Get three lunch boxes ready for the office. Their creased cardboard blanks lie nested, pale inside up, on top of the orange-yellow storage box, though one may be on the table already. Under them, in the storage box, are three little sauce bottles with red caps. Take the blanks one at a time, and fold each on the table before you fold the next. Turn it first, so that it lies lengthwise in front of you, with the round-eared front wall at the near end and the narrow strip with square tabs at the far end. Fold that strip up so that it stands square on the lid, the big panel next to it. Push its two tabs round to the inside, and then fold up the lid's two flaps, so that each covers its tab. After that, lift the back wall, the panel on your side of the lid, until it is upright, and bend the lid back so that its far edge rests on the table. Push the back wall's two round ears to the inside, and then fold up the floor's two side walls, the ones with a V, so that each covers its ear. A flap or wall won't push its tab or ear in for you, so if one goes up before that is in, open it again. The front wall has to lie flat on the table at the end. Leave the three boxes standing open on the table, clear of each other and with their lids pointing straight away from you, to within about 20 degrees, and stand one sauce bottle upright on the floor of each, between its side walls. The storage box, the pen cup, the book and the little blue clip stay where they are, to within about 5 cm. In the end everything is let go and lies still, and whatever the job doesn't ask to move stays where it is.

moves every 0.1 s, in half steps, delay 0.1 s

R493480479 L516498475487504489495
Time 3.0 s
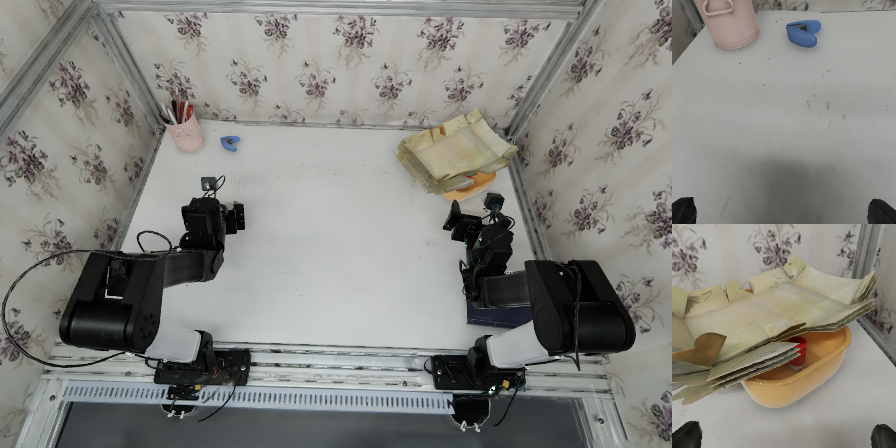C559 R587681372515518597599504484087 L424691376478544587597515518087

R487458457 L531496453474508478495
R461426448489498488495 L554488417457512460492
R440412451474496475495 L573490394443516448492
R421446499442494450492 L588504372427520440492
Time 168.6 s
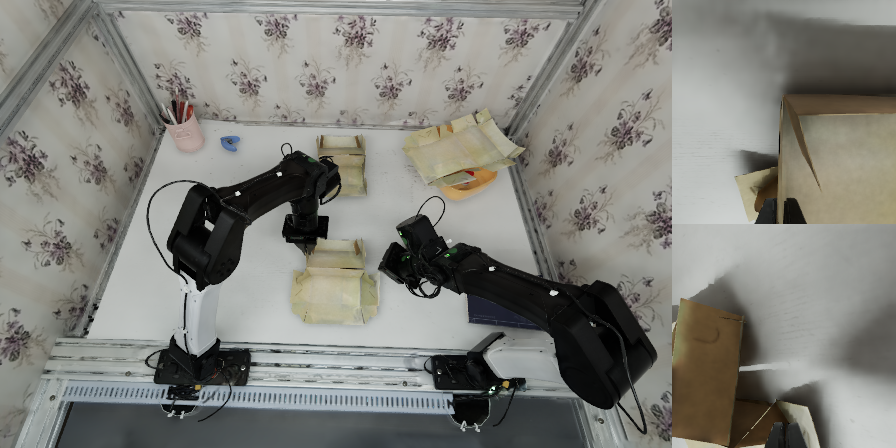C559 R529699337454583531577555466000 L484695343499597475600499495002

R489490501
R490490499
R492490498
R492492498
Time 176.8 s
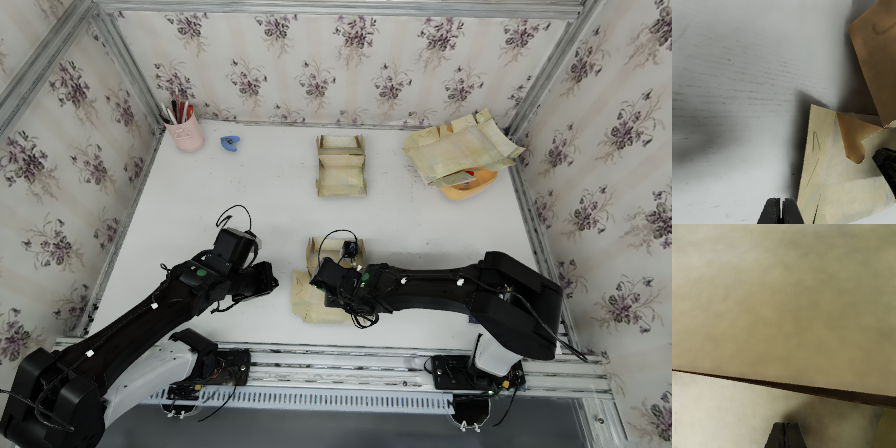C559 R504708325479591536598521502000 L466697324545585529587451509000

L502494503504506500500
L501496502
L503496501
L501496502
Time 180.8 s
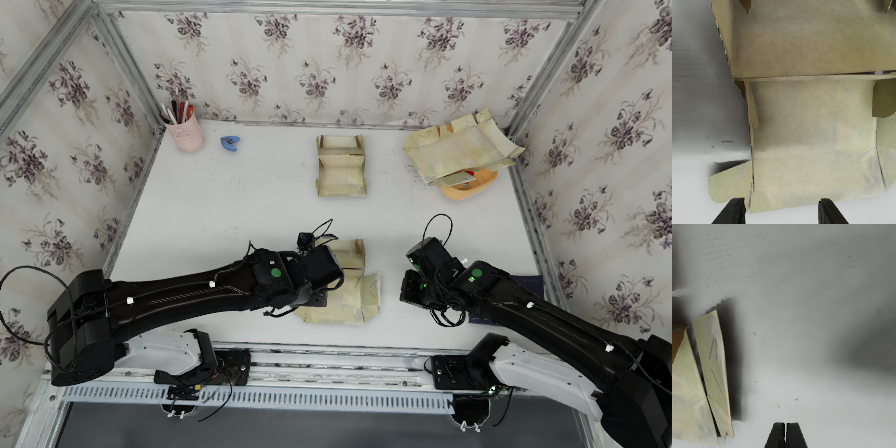C559 R543698319471592526592534482000 L488689317516593533599486492036

R442476544525490532500 L474524519508488518500
R450460549529494527500 L478514515507490512500
R455450551530496524500 L483512510506492510500
R460446548531498522500 L482510508503492510500
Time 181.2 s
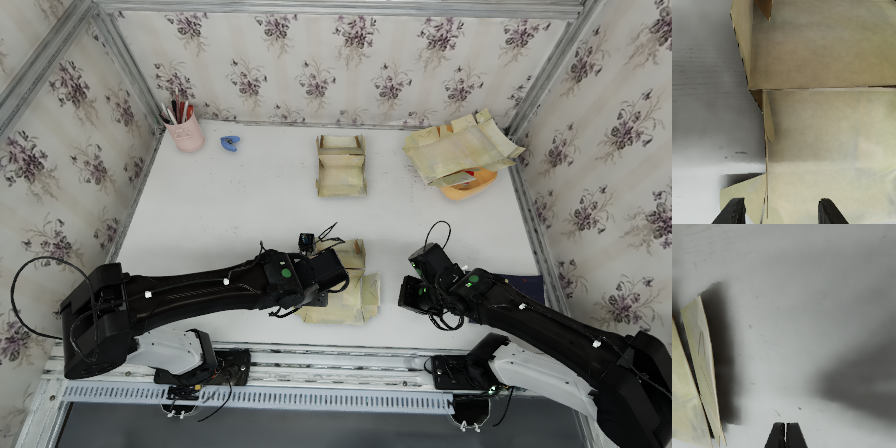C559 R540703318464591522590540484000 L487692319510593536599492493036

R466448545527498519500 L481510506503492510500
R469450543526498517500 L481510506503492510500
R471450542526498517500 L481510506503492510500
R472452539525498516500 L482508505502494508500
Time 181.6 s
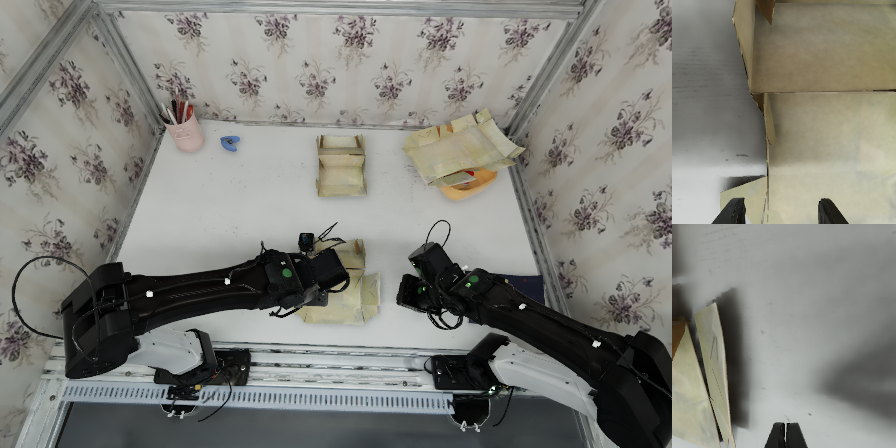C559 R539702319462589525589543485000 L487692319509593537600493494036

R475458533521498513500 L485506502501496506500
R481470527515500510500 L487506501500498504500
R488480519508500507500 L490504499
R494488510 L495502499
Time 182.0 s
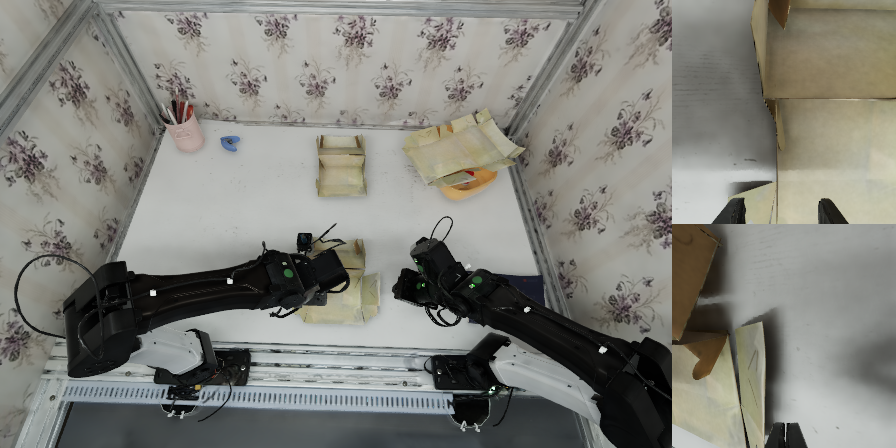C559 R536698323456584531587549490000 L485693320506592538600495496036

R497496502
hold
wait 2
R496524505 L501508502
R488546511 L501516506
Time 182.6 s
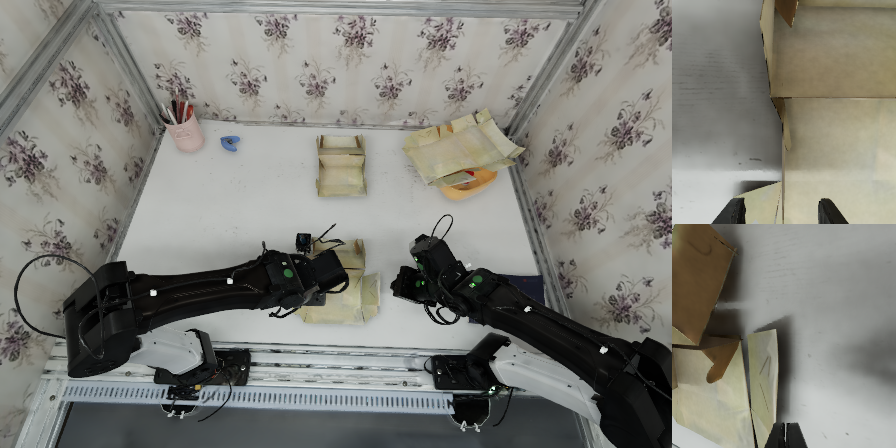C559 R535696324455583533586550491000 L485693320505592538600496497036

R484560516 L502530512
R486564512 L510538517
R483550507 L514536517501502497495
R480534505 L519528517501504495495
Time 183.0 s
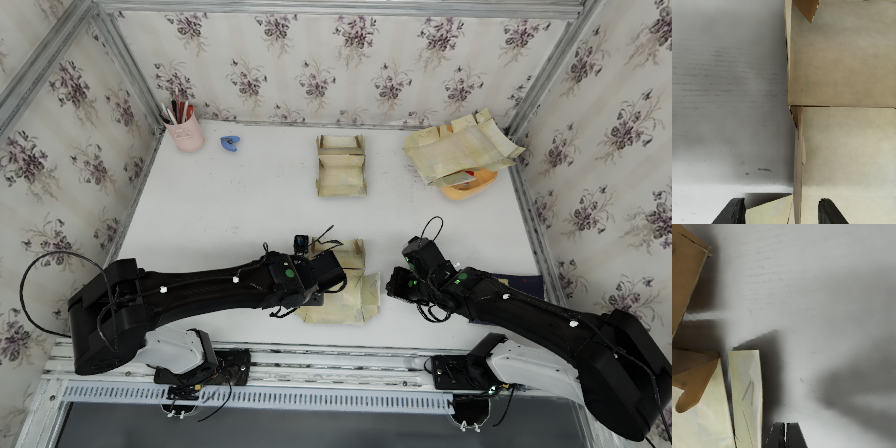C559 R533704326456584531587549490000 L483698321502593537600498499035

R486524499 L520516514501504495500
R496520498 L518510511501504495500
R504516495 L516506504501506495495
R508518491 L514504504501506495495
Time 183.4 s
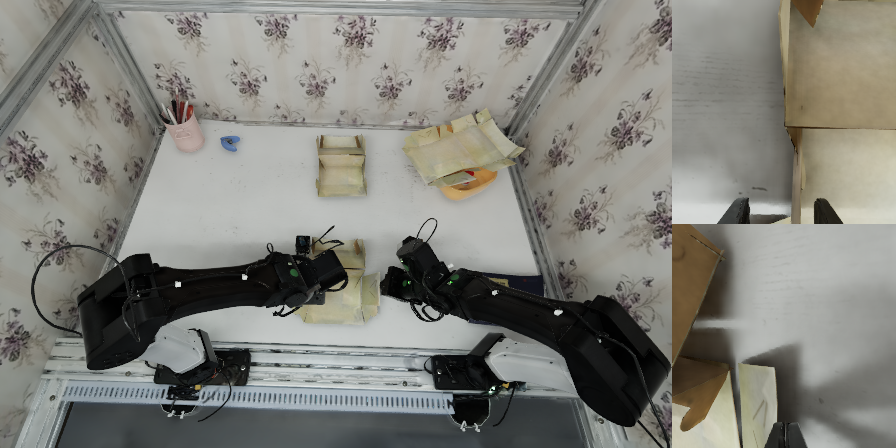C559 R530705328453582533585552492000 L484701323502593537600498500030

R510520490495502496500 L511502503501506497492
R511522487495502496500 L511500503501504497492
R510518490495502496500 L511500503501504497492
R507512492 L511500503501504497492
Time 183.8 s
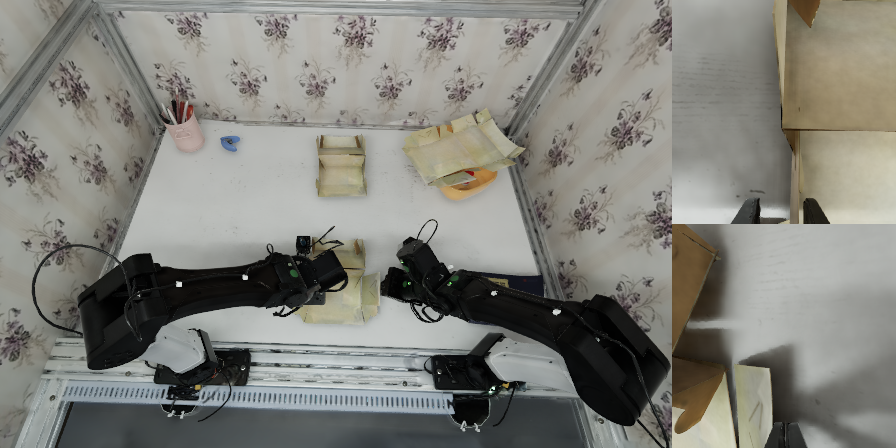C559 R530707327454583533585551491000 L484702323503593538600497499019

R502506496 L510500501501504497492
R501504497 L507500501499504498495
L506500499
L503500498
